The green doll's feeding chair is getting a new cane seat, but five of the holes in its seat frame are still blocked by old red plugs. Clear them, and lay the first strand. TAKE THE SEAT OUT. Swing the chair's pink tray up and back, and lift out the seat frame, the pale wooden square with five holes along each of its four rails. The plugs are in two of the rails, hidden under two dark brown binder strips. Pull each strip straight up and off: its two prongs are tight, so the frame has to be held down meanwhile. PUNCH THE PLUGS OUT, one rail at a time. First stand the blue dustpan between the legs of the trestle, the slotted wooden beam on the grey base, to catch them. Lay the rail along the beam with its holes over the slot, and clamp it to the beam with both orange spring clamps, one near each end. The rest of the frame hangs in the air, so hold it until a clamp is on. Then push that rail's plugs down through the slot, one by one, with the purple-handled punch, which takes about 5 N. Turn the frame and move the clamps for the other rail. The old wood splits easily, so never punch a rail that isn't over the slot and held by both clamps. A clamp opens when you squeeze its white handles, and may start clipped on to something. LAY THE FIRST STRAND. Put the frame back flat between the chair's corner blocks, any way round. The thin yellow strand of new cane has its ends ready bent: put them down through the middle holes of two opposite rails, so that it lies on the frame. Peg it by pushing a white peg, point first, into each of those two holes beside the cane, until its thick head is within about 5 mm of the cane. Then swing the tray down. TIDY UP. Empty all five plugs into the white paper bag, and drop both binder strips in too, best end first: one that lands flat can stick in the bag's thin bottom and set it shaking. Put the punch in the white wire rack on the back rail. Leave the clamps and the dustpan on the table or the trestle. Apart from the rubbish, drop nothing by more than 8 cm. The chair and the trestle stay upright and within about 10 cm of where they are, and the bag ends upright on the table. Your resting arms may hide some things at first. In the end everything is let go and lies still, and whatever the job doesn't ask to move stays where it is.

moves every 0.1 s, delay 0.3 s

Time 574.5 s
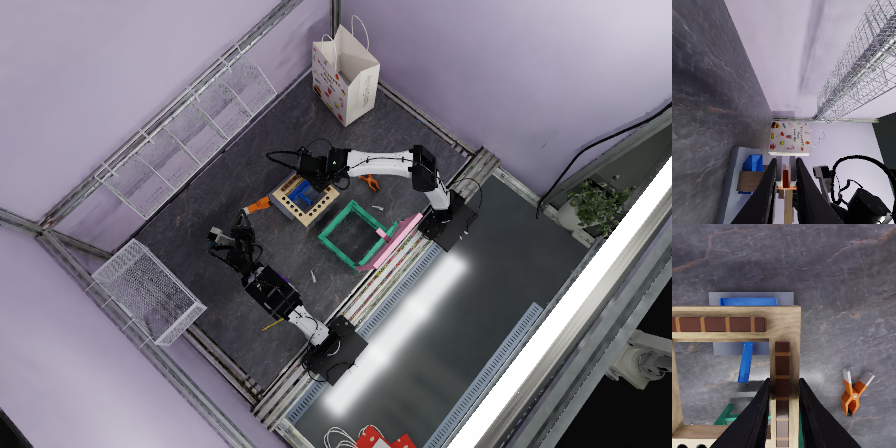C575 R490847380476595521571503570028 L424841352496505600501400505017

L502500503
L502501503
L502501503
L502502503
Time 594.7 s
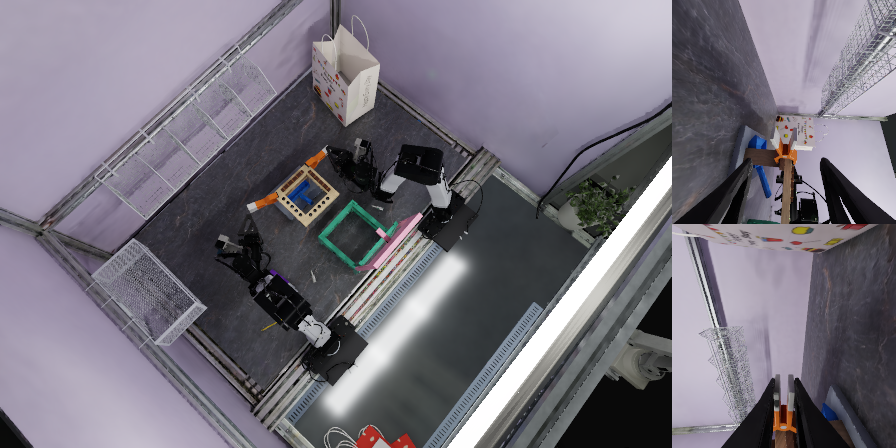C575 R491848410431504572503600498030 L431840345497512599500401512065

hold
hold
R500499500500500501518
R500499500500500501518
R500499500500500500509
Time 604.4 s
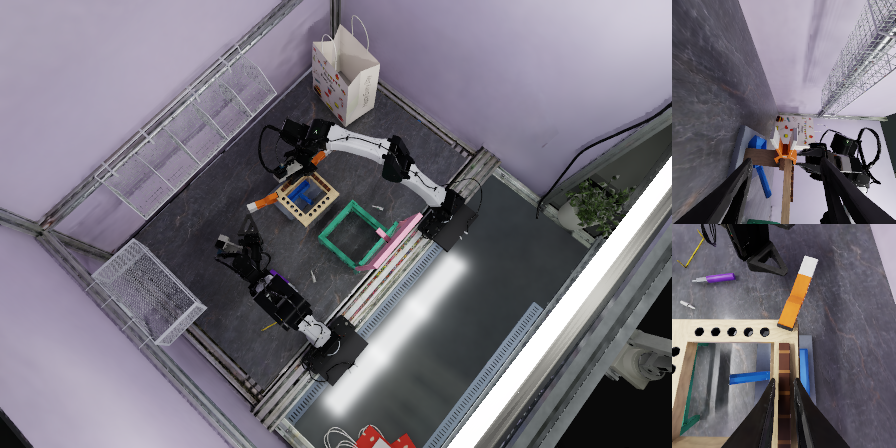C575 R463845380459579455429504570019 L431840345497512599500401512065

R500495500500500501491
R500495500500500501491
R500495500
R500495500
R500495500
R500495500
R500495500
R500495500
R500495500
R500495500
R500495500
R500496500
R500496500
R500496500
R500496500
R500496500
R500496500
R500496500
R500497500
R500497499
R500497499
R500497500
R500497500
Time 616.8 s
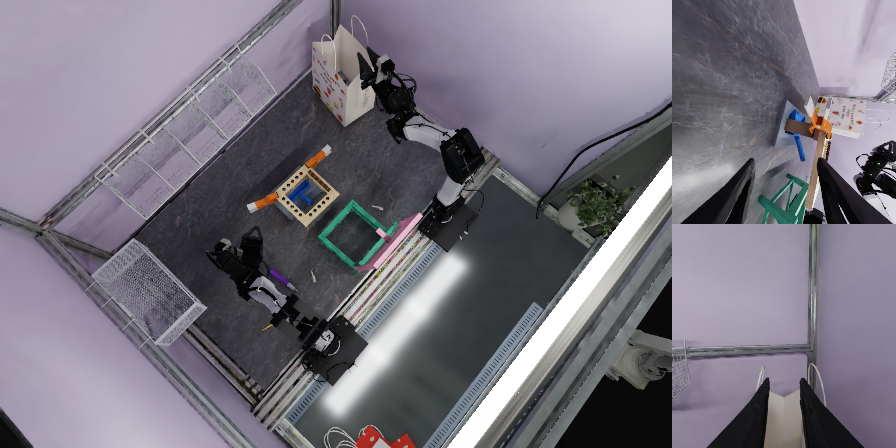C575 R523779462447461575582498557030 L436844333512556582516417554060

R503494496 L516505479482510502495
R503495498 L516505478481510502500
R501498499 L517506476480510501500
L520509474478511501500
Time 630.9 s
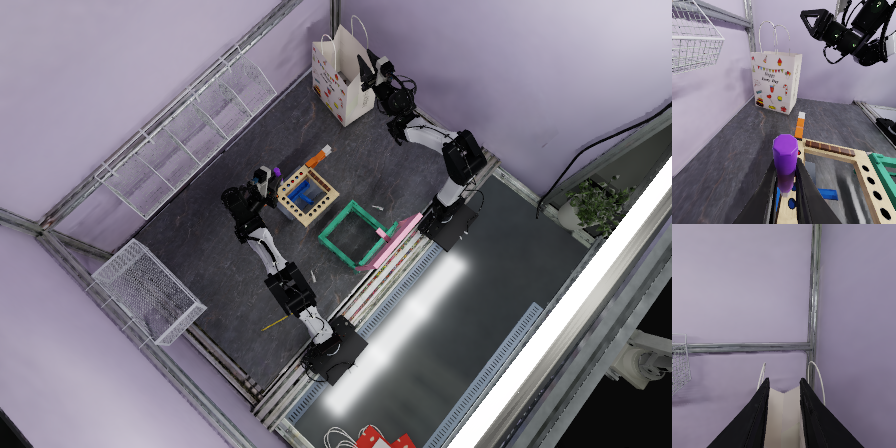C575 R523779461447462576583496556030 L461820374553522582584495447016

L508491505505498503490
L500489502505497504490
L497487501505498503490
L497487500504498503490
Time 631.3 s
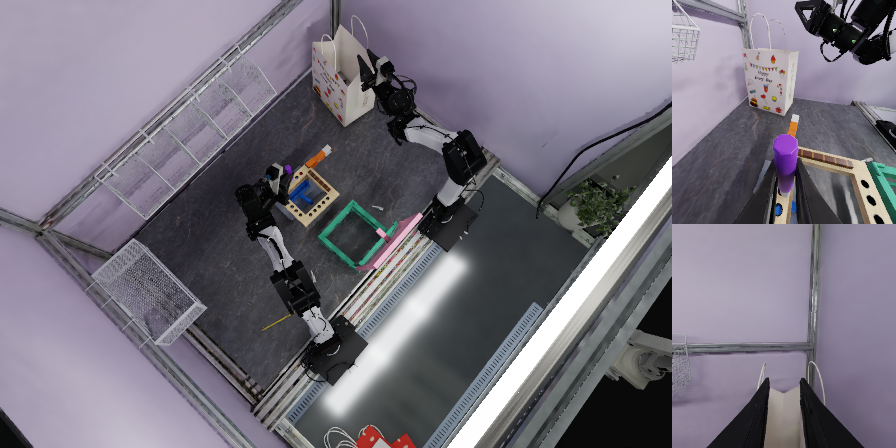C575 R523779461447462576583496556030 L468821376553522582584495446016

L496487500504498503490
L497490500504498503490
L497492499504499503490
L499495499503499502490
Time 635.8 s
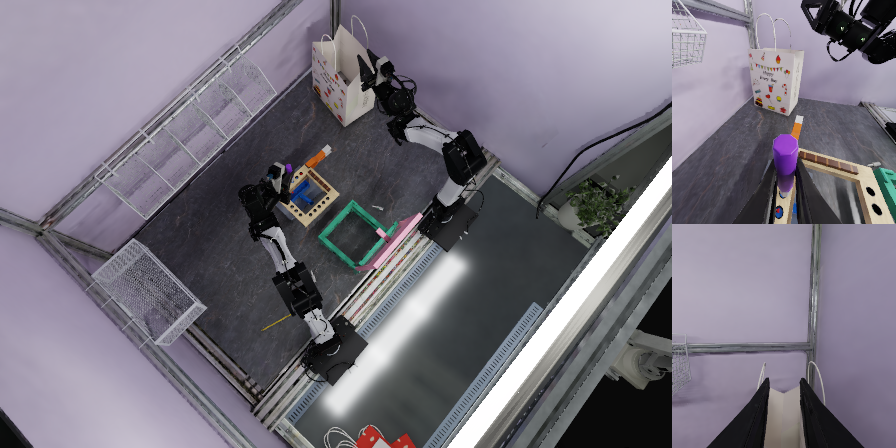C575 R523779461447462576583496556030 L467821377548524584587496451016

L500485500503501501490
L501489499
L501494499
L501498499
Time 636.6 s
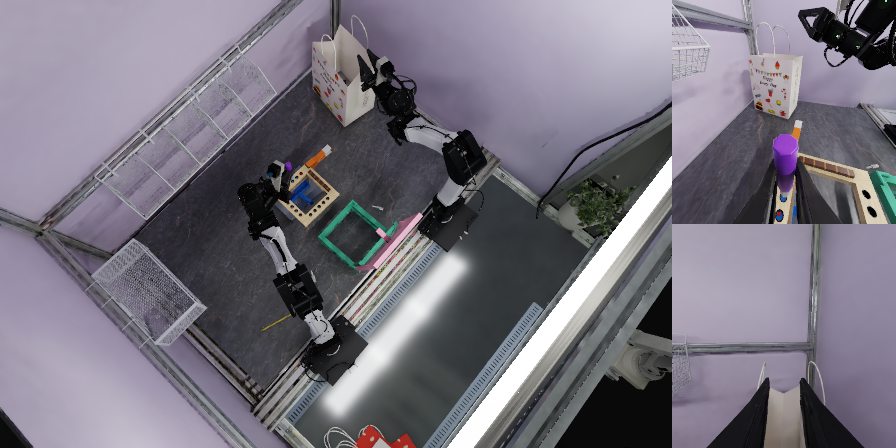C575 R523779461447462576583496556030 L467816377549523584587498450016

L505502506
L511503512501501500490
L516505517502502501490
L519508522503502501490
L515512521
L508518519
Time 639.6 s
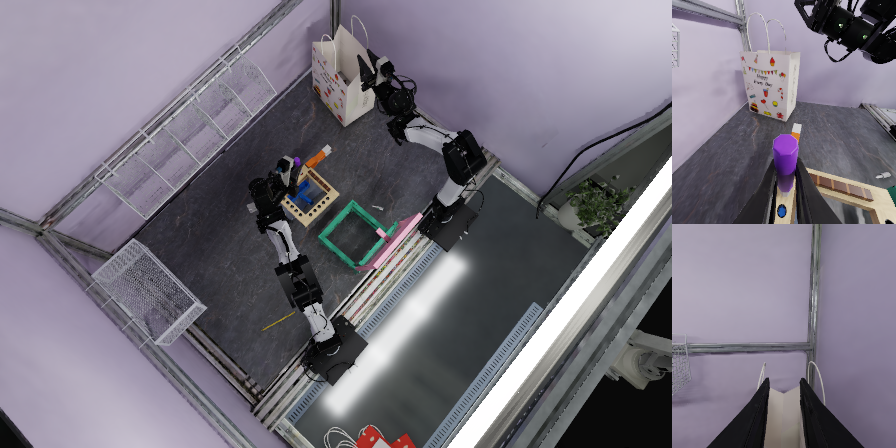C575 R523779461447462576583496556030 L474822383550521584586498449016

L500558496483497494490
L500559495483497494490
L500559495483497494490
L500558495483497494490
L500558495483497494490
L500558495483497494490
L500558495483497494490
L500555495484497494490
L500543494486498495490
L499543494486498495490
L500543494485498495490
L500543494486498495490
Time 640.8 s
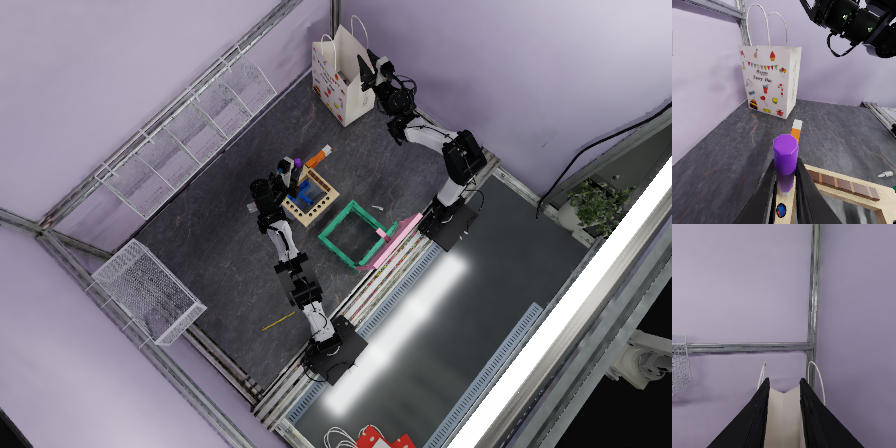C575 R523779461447462576583496556030 L474826384550522584586497449016

L500531496489498496490
L500519497493499498490
L500509498496499499490
L500499500499499500490
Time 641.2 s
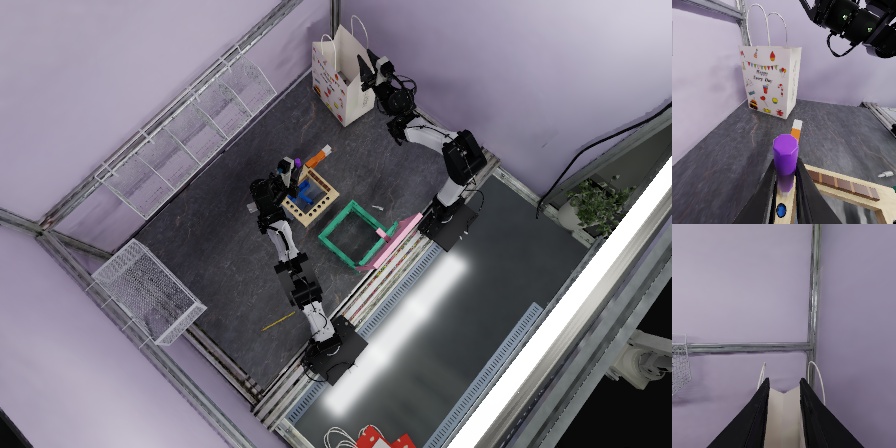C575 R523779461447462576583496556030 L474826384550522584586497449016

L500493499
L500485499
L500478499
L500471499
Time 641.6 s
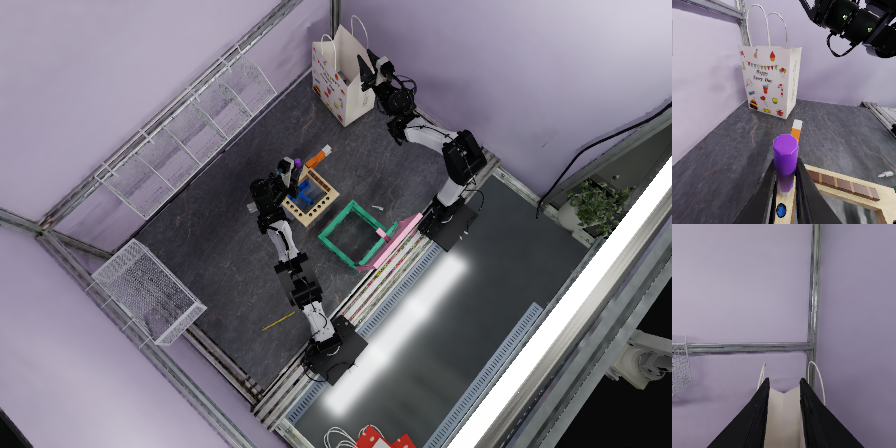C575 R523779461447462576583496556030 L474826384550522584586497449016

L500467498
L500464498
L502464497503501501490
L503464496505502502490
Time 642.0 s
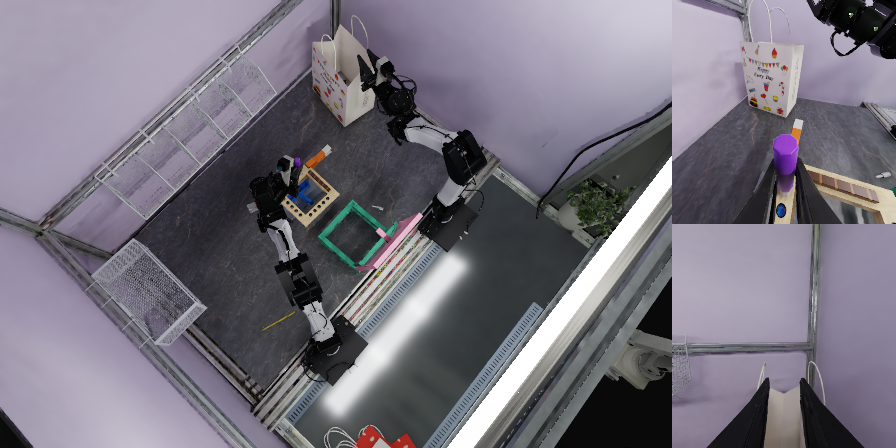C575 R523779461447462576583496556030 L474825385549526583587493451016

L504464495506502502490
L504464495506503502490
L504464495506503502490
L504464495507503502490
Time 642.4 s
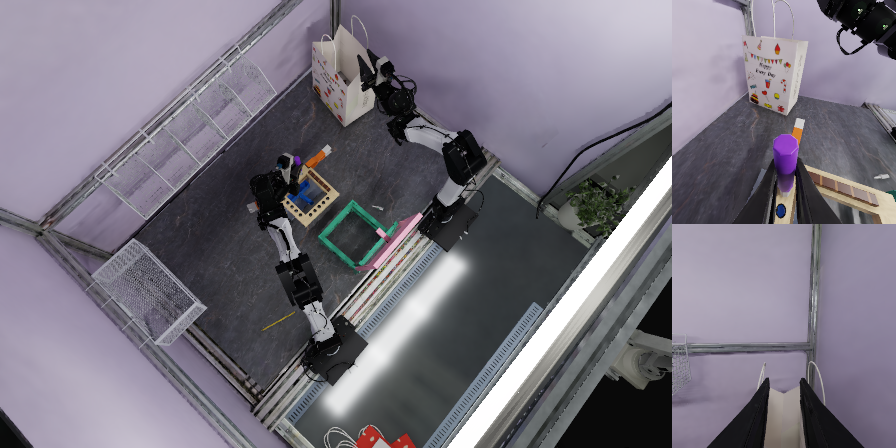C575 R523779461447462576583496556030 L474825385548528583587492452016

L504465495507503502490
L503467495507503502490
L502471495506502501490
L502475496506502501490
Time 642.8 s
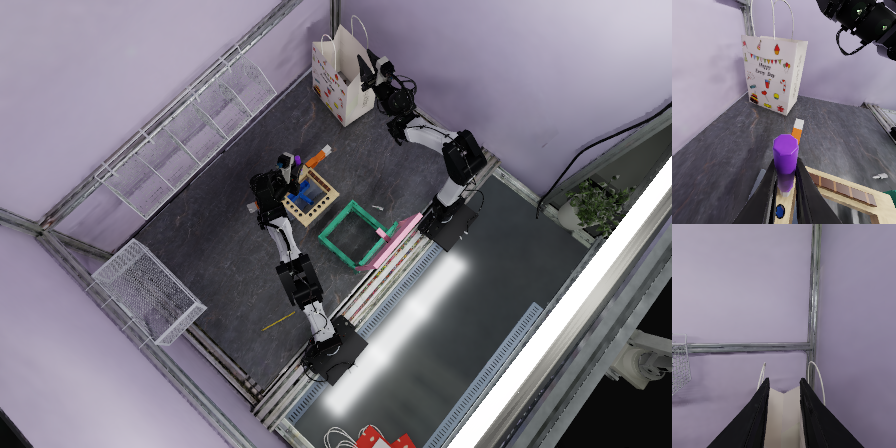C575 R523779461447462576583496556030 L474824385548528583587492452016

L501484499505502501490
L499498503
L497508505
L496510505
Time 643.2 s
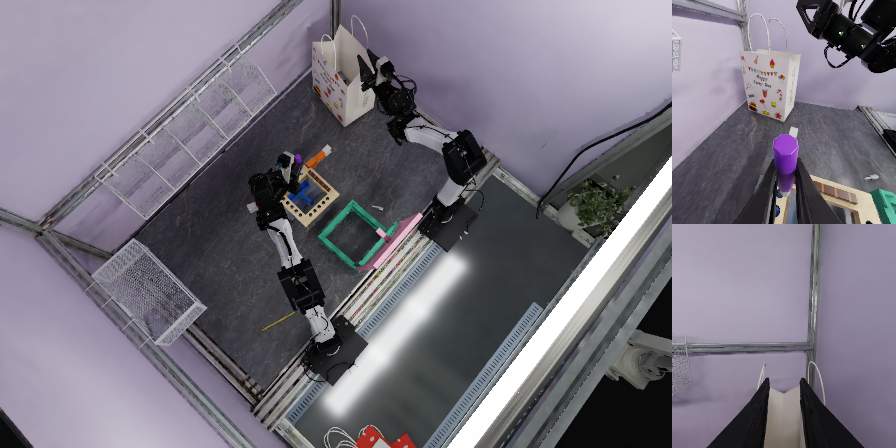C575 R523779461447462576583496556030 L475814383551524583586496448016

L496510505
L496511505
L496511504
L497510503
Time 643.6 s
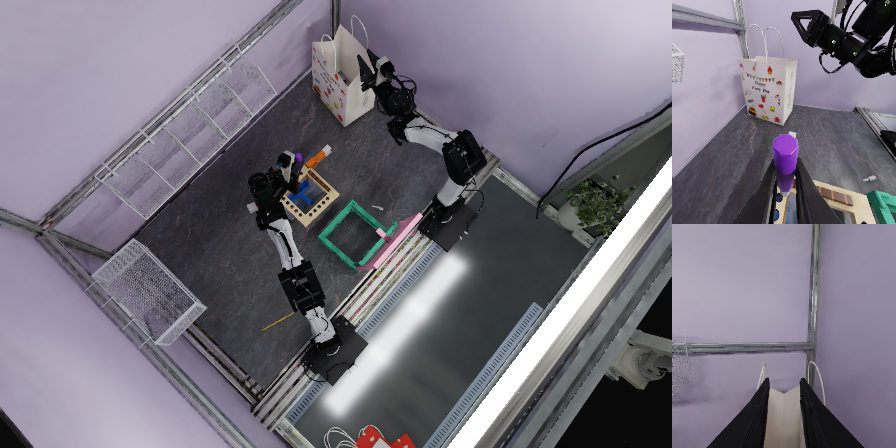C575 R523779461447462576583496556030 L475814383551523583585497448016

L498505501
L498501500
hold
hold
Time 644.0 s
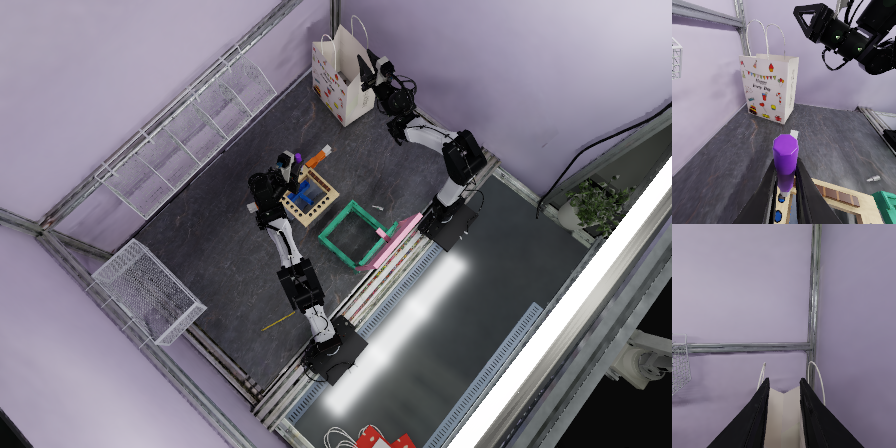C575 R523779461447462576583496556030 L475816384551523583586496449016

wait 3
L496503486493495500490
L491506472487490500490
L486509450477484500490
L484504434471480500490
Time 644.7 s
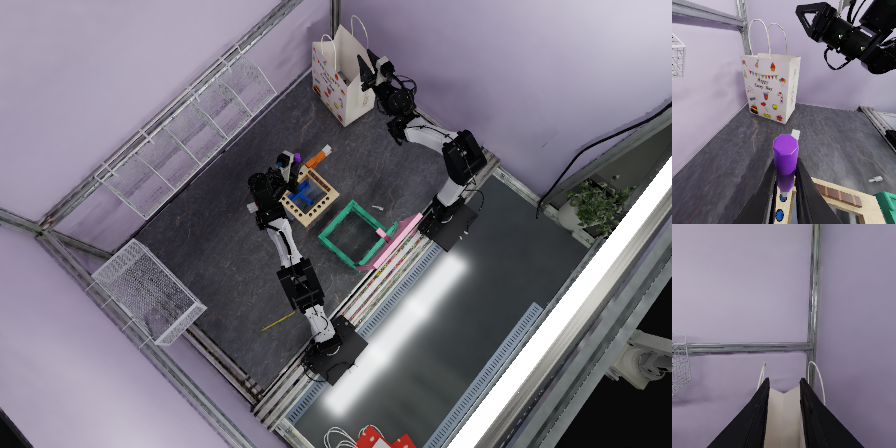C575 R523779461447462576583496556030 L474818383548526584587495451016

L484503424467477501490
L485511418462476500490
L486529415457476499490
L487543412453476497490
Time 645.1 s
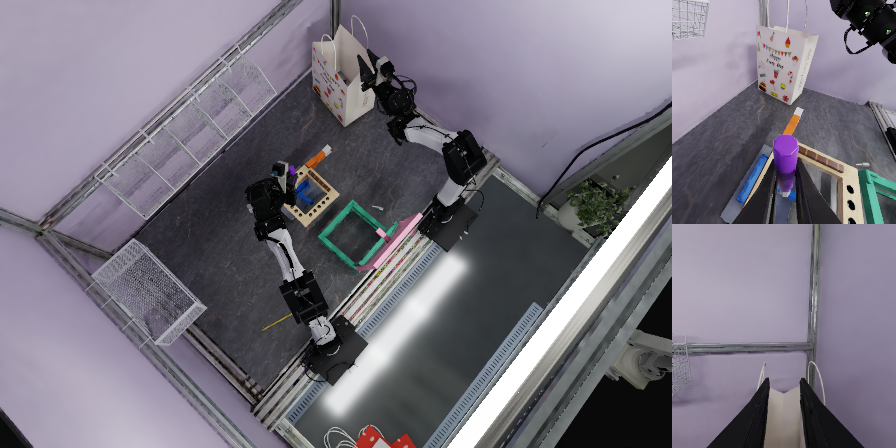C575 R523779461447462576583496556030 L468817369533543584594487469016

L489554411450477496490
L491556410450478496490
L493557412451479496490
L495556414452481496490
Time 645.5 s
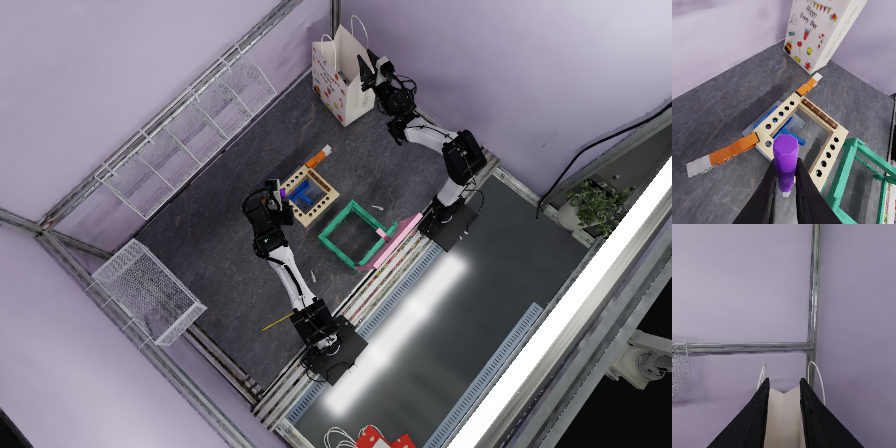C575 R523779461447462576583496556030 L462822349514572568598482499016

L496560417453482496490
L497565419452483495490
L498566423453485494490
L499561427455486494490
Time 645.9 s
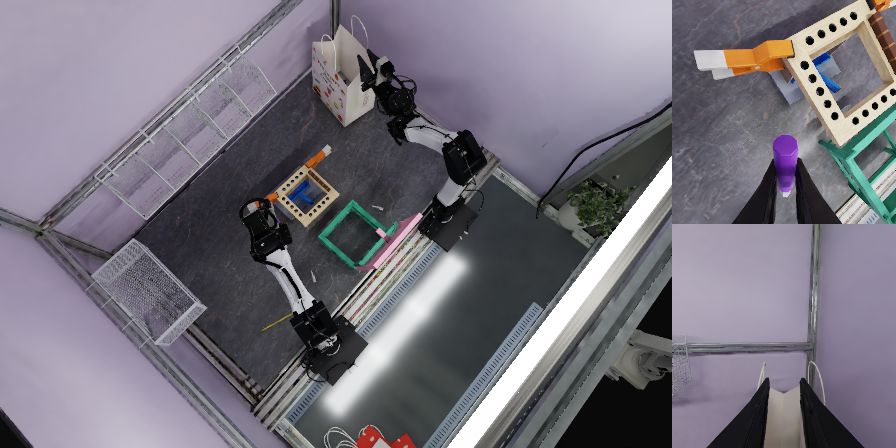C575 R523779461447462576583496556030 L458836330504594534596487525016

L501549440465489496490
L504541451473491497490
L506530465482494498490
L506523477488497498490
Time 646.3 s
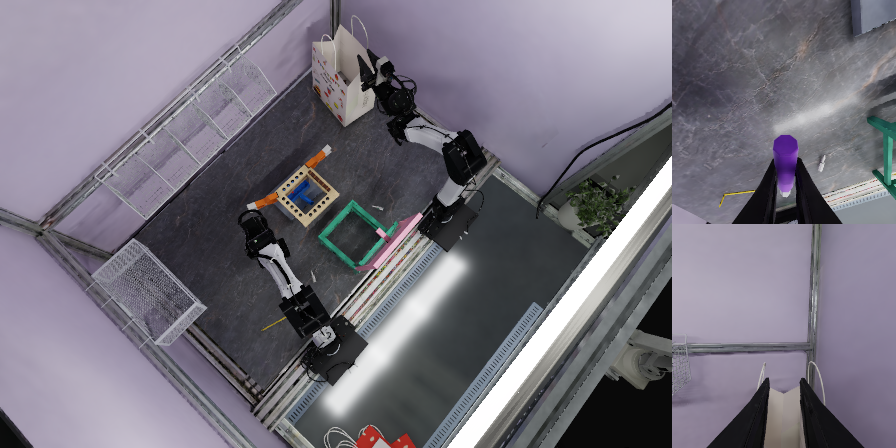C575 R523779461447462576583496556030 L454856314505600496591498541016

L505518484492498498490
L505516487494498498490
L507515486494498498490
L507515486494499498490
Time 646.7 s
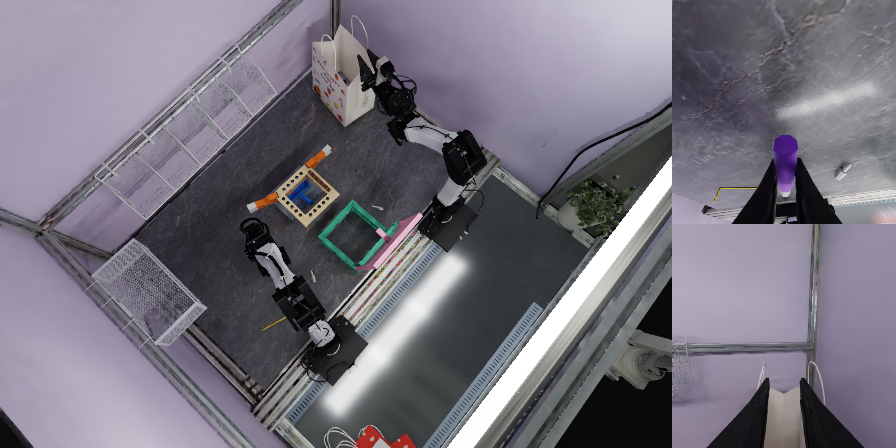C575 R523779461447462576583496556030 L454865310505599486590501544016

L508510487494499497490
L508507487493499497490
L508504487493499497490
L509503486493499497490
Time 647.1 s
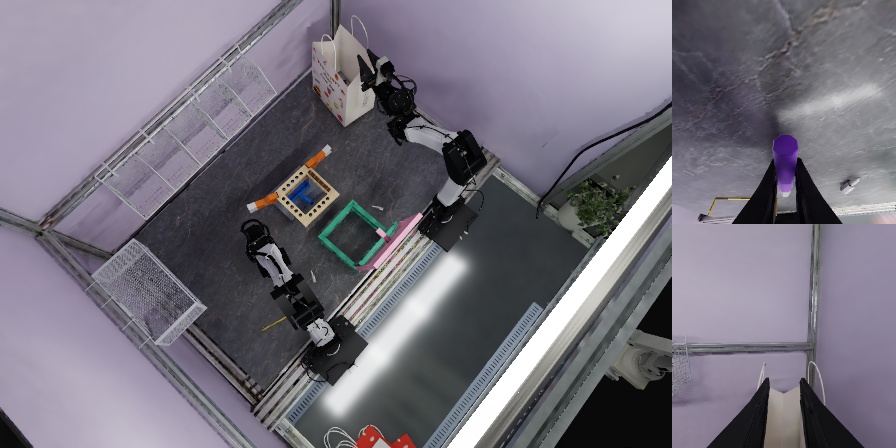C575 R523779461447462576583496556030 L454868310505599487590502544016

L509502486493499497490
L509501486494499497490
L509501486494499497490
L508501488494500497490
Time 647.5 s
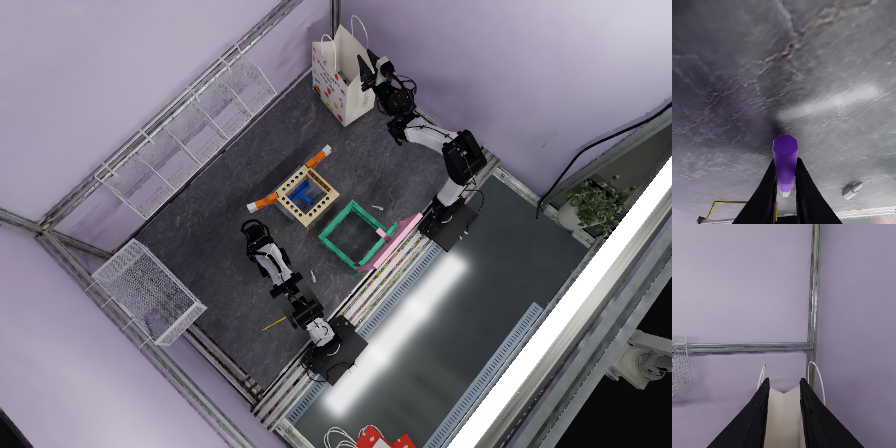C575 R523779461447462576583496556030 L453869310504599486589502545016

L506500491496500497490
L503500495
L502500498
hold
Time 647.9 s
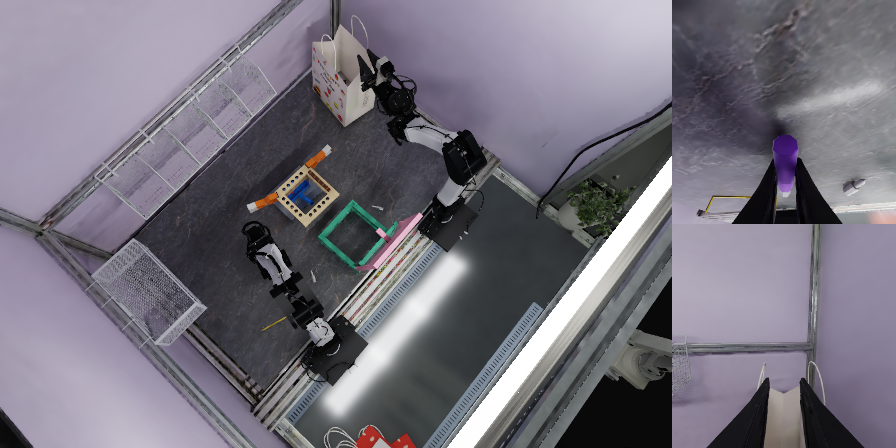C575 R523779461447462576583496556030 L455869307507598482589502545016

hold
hold
L500500501500501500514
L500500501500501500505
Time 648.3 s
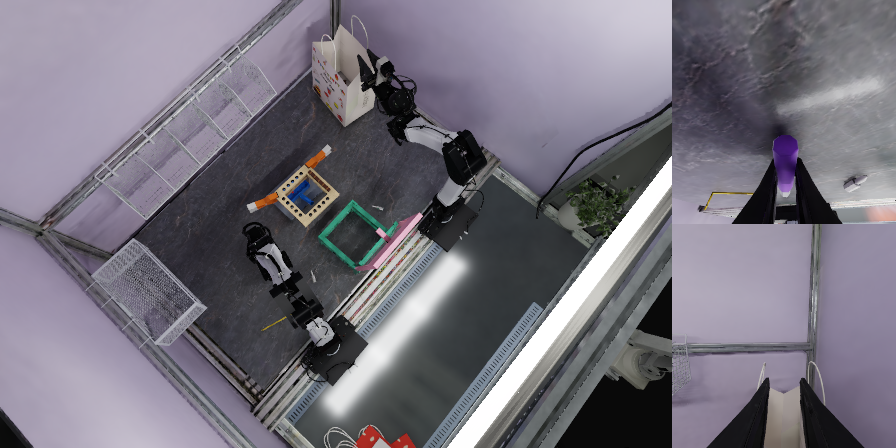C575 R523779461447462576583496556030 L455869306507598481589502545016

L500500501500501500523
L499500501501501500516
L499500501501501500511
hold
L500487503
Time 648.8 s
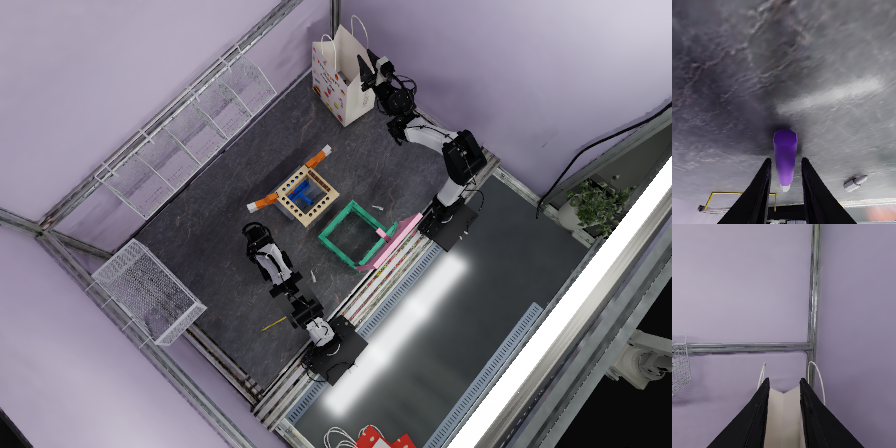C575 R523779461447462576583496556030 L455869306507598480589502545039

L500474505
L496463511508505501500
L489456518517509503500
L486461523527517506500
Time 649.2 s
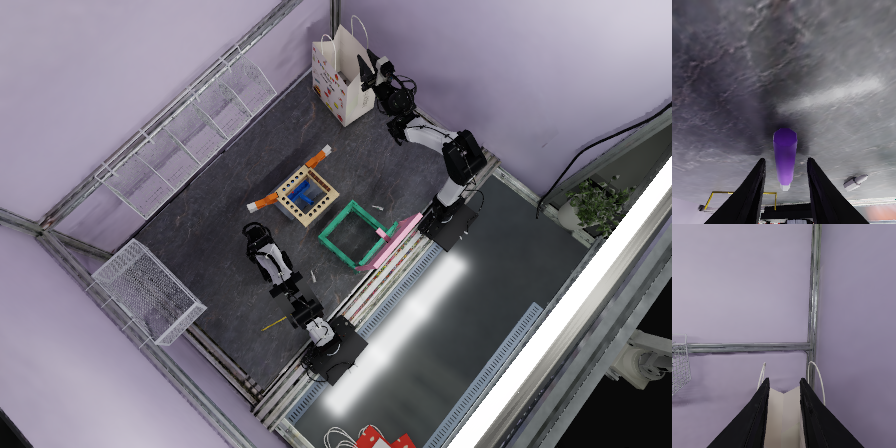C575 R523779461447462576583496556030 L455867306508597479589502545040

L484467528535523508500
L482476533539528512500
L481481537540531515500
L479480543540533520506
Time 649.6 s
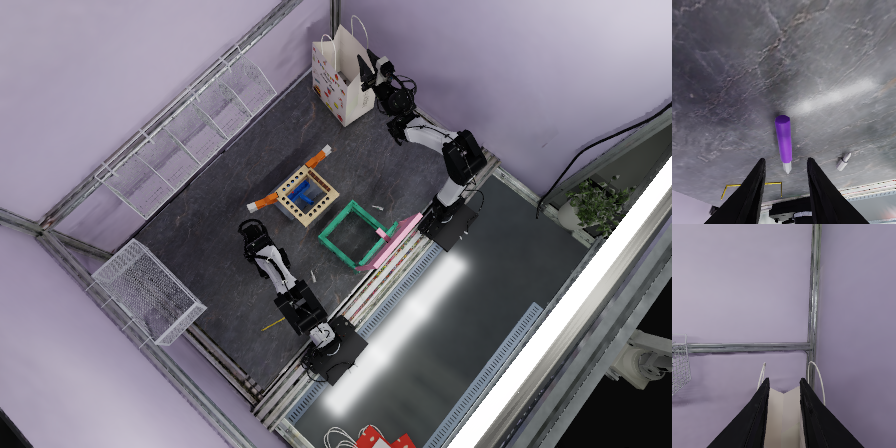C575 R523779461447462576583496556030 L453858309504600496594498534040

L476476547542533524506
L475472548541533529505
L474469548541533532500
L473465548540532536500
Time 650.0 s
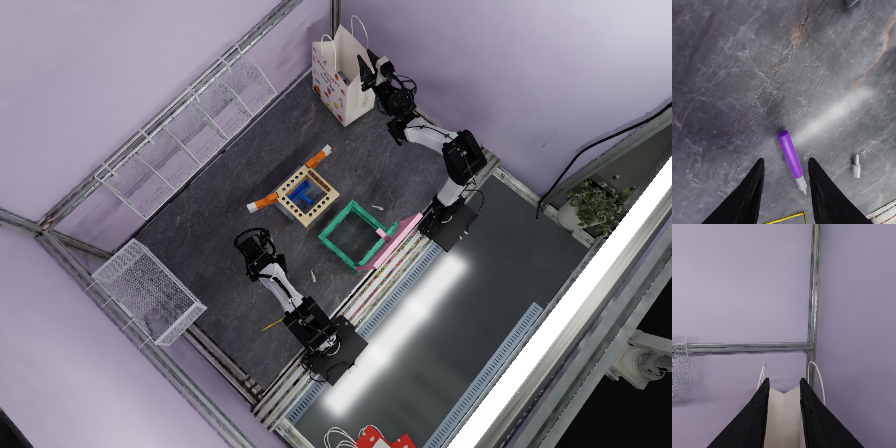C575 R523779461447462576583496556030 L451858312499596526600499507045

L473462548539532538500
L473459546538531542500
L474456545538530544500
L476456543536528547505
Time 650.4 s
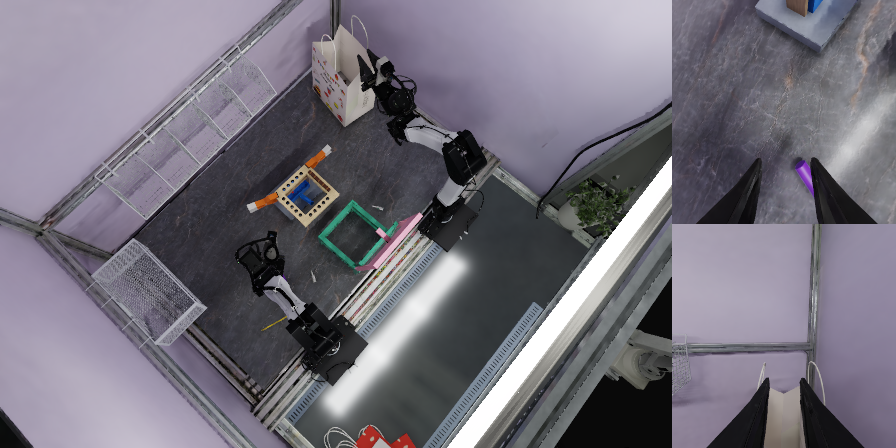C575 R523779461447462576583496556030 L447859320490580559594526480046

L477458541534527548505
L479458539532525550500
L479455536532524552500
L481453533531522553500
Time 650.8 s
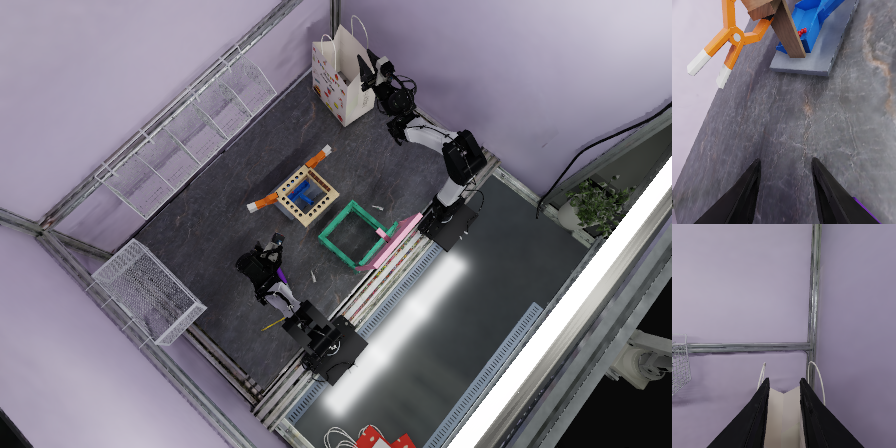C575 R523779461447462576583496556030 L442858327485560579576558470051

L483452530530520554500
L487453525526516548500
L490454520523513543500
L491454516520510535500
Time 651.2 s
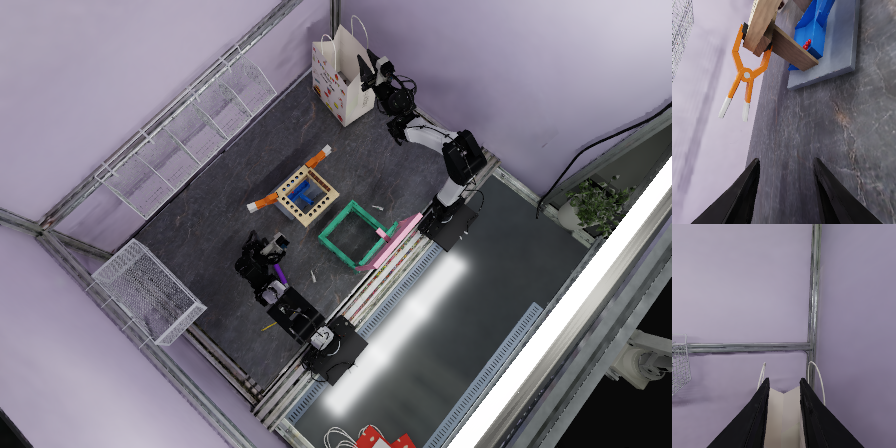C575 R523779461447462576583496556030 L436857335485535592542587474051

L492458513517508528500
L494465508513505520500
L496471505510503514500
L496475503508502511500
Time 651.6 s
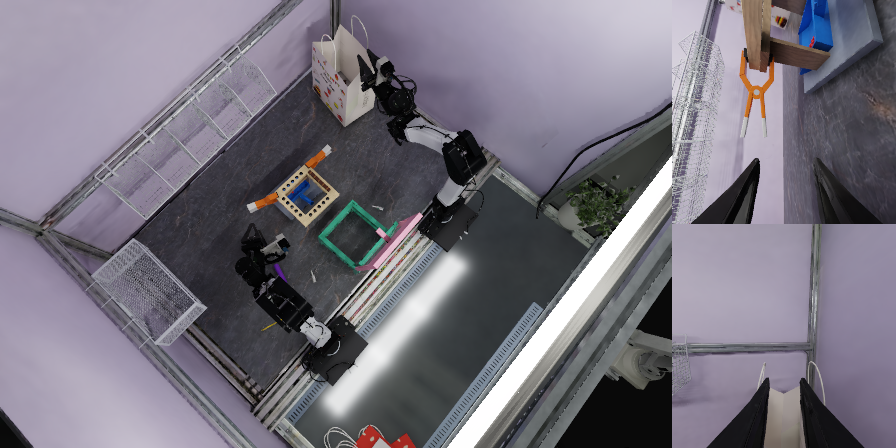C575 R523779461447462576583496556030 L433854340487518598514598484051

L496478503508502509500
L496479503507502508500
L496481503506501506500
L498487502504501504500
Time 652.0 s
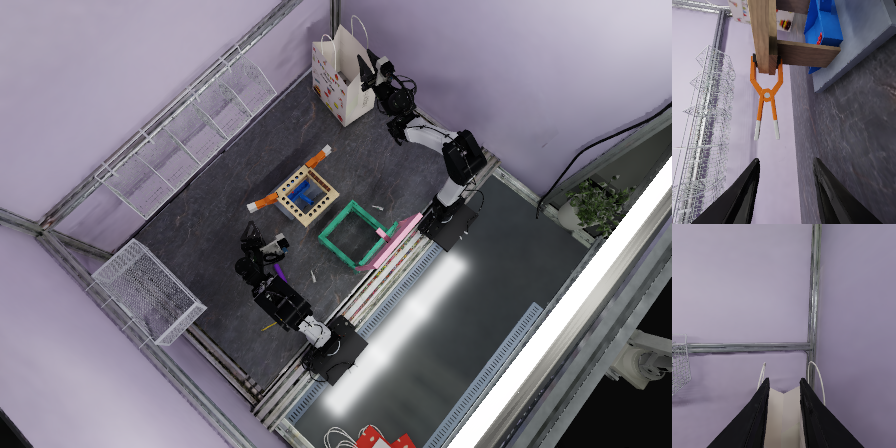C575 R523779461447462576583496556030 L433851341488514598507599487051

L499492501503500502500
L500496500
hold
hold
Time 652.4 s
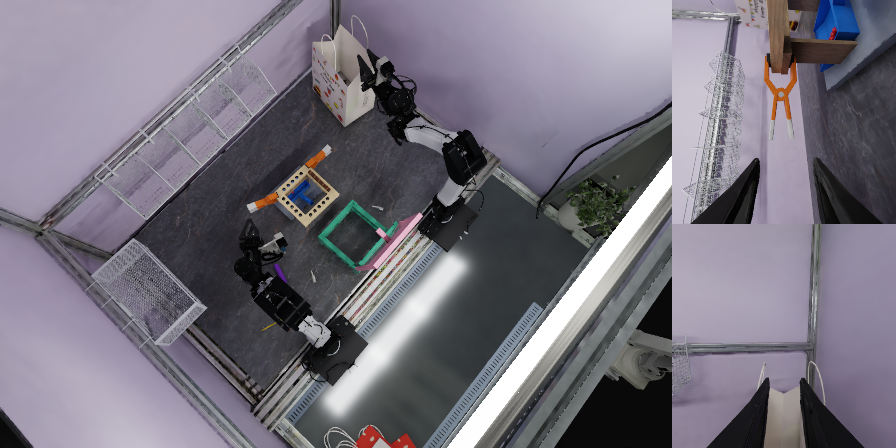C575 R523779461447462576583496556030 L432847342489508599501600492051

L500502499
L500502499
L500502499
L500502499
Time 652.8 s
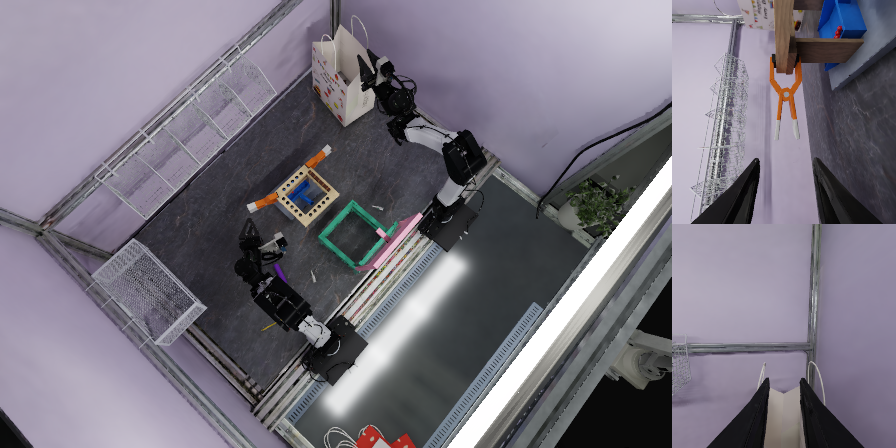C575 R523779461447462576583496556030 L431846342489506599500600494051

L500502499
L500502499
L500502499
L500502499
L500502500
